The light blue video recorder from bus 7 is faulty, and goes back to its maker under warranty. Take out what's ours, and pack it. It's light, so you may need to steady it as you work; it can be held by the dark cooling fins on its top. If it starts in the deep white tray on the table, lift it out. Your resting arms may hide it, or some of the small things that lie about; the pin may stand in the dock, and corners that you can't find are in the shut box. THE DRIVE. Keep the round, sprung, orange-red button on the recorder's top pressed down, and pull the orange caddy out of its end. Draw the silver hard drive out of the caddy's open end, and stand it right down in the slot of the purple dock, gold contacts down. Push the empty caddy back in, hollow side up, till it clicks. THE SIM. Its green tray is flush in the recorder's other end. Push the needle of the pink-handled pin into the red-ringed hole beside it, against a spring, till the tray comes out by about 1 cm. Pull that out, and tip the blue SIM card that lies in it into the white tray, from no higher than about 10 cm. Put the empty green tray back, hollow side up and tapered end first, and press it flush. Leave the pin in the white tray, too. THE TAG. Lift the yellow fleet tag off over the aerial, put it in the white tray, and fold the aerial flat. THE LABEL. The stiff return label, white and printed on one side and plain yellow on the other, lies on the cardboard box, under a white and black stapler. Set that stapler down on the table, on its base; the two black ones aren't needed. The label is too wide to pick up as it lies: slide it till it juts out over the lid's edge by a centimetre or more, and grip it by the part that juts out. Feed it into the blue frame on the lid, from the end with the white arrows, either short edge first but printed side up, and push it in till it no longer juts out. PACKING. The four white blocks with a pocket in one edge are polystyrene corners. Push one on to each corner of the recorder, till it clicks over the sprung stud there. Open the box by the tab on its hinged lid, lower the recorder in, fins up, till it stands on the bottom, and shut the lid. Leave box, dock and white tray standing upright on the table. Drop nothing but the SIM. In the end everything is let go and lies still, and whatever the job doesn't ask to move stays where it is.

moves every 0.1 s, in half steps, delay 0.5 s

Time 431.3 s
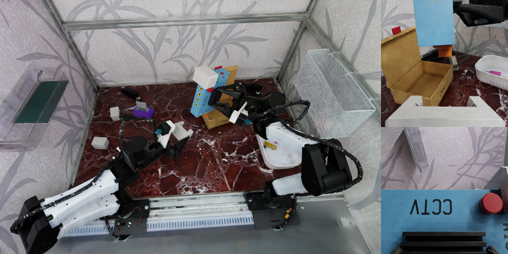C555 R517628369403479509523405519064 L490656352575504566566504425066

L490422498519496477490
L490430498517498479490
L488434499517496479490
L488438499517498481490
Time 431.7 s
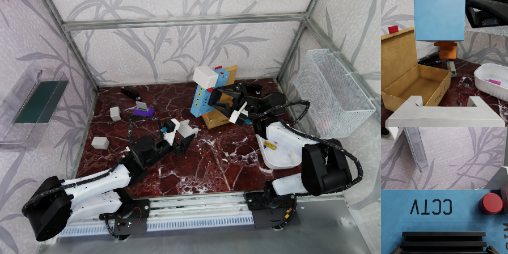C555 R517628369403479509523405519064 L494658356575501567567499425066

L492452498513498485490
L494468498508498490490
L496482500504498494490
L498494500
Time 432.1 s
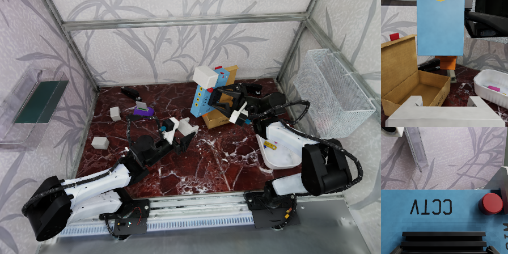C555 R517628369403479509523405519064 L494654356574496567567499425066

hold
L502504500
L502506500
L502506500
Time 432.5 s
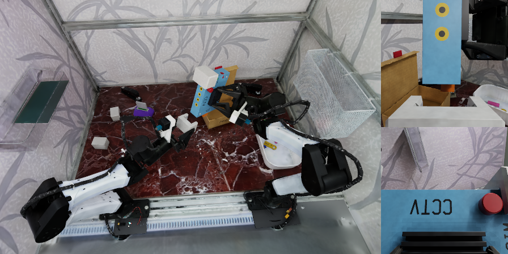C555 R517628369403479509523405519064 L493648355574487567567499426066

L500506502
L500504502
L502506500
L502504500
L502504500
L500504502
L502504500
L502504500
L502504500
L500504502
L502504498498510500490
L506504492496522500490
L500504500496520500490
L498502502496518500490
L502502498496514500490
L504502494498510500490
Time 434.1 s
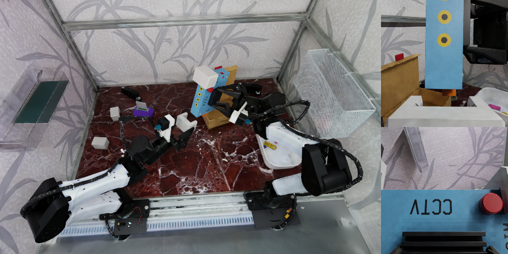C555 R517628369403479509523405519064 L493647356573487567567498426066

L506502492498508500490
L504504494500506500490
L504502496
L502502498
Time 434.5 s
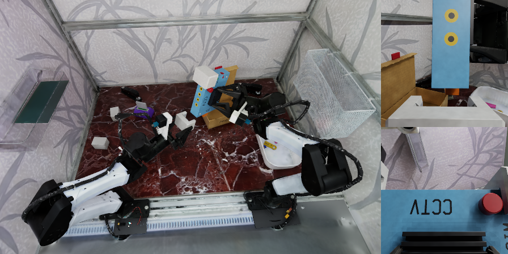C555 R517628369403479509523405519064 L491648357577487563563496422066

hold
hold
hold
hold
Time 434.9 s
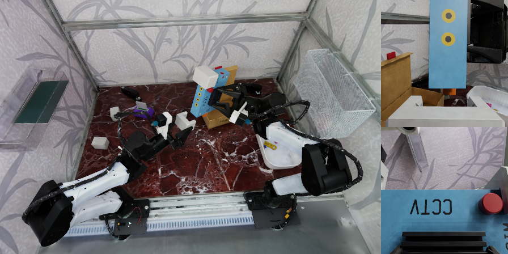C555 R517628369403479509523405519064 L492648357579488561561496421066

L502494506502492502490
L501490512504484504490
L510480510506482502490
L516476507506486502490
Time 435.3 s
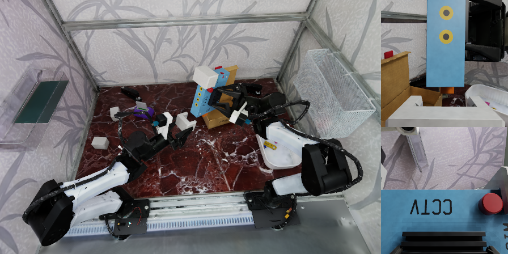C555 R517628369403479509523405519064 L492648356579488560560496420066

L519482515506488502490
L519488523504490502490
R500502500498498498490 L525506529502492504490
L529514527500496504490
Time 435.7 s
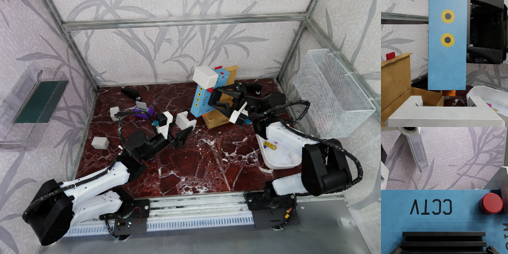C555 R517628369403479509523405519064 L493646357577487562562496422066

R496508496496496496490 L519488517506496498490
R494512492496494496490 L508458506510496492490
R492516490494492494490 L500432500517496489490
R491520488494490494490 L498422498517496487490
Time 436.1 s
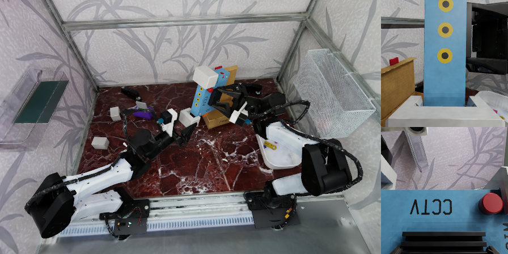C555 R518628369403479509523405519064 L497646360575488565565497424066

R489524485494488494490 L496422498517496487490
R487526483494488494490 L494416498519496485490
R489526483494488494490 L494418496519496485490
R487530483492486492490 L494422494519498485490
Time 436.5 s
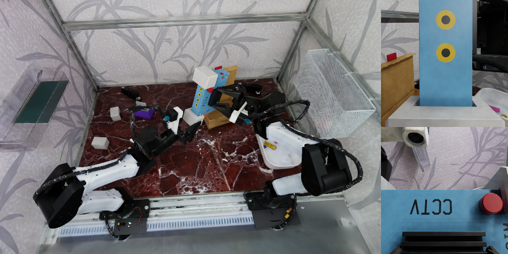C555 R518629370402480510522405522064 L500645362575488565565497424066

R487532483490486492490 L494424494519498483490
R487532483490486492490 L494424492519498483490
R487532483490486492490 L492424494519498483490
R487532483490486492490 L492424494519498483490
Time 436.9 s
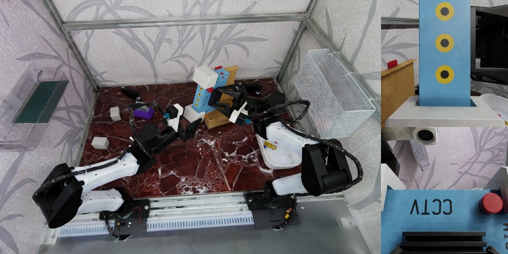C555 R518628370403479510523405520064 L500643363575488565565497424066

R487532483490486492490 L494426492519498483490
R487532485490486492490 L492428492519498483490
R487534485490486490490 L492432492517500483490
R487536485488486489490 L492434490517500483490
R487536485488486489490 L492434490515500483490
R485528481490484492490 L498456494511500488490
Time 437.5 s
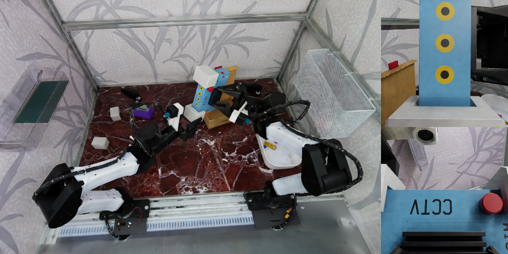C555 R518628370403478511523405520064 L500643363575488566566499425066

R483522475492484492490 L502482498504502496490
R481518471492482492490 L504498502500502498490
R480514467494482492490 L506514504498502502490
R479516469492482492490 L506514506
R481518473492482492490 L504514506
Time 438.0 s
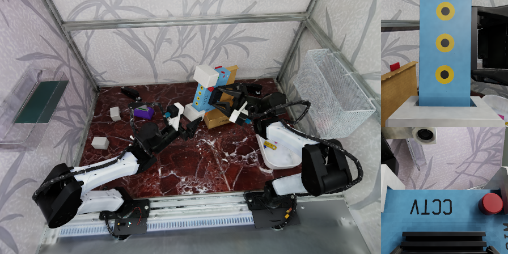C555 R518627370403478511524405518064 L500642363574487566566499425066

R481518473492482492490 L504514506
R481516473492482492490 L504514506
R481518473492482492490 L504514506
R481518473492482492490 L504514506
